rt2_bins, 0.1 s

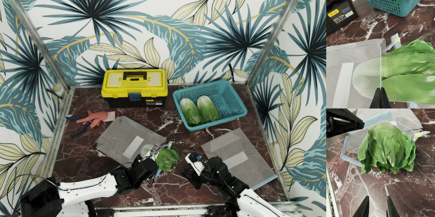R 166 -108 91, 37 77 -52, 76 -58 -31, 24. L 229 40 115, 72 -32 -62, -54 -82 -21, 1. Camera -97 2 996, 56 -2 -83, -3 -100 1

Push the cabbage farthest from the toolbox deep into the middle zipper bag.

0 128 128 128 128 128 128 190 128 128 128 128 128 128 255
